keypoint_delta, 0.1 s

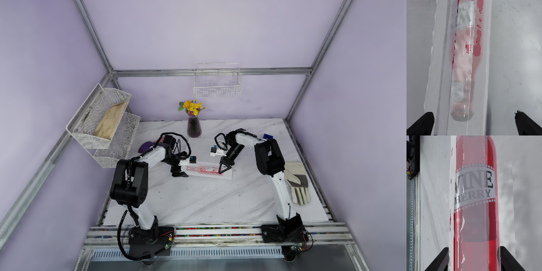R 89 854 463, -57 63 -52, 8 68 73, 51. L -100 822 458, 54 84 6, -7 12 -99, 86. Camera 888, -1 76 65, 100 1 0

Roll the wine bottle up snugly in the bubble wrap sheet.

R498502498507510505501494491 L500499500499501506498501497
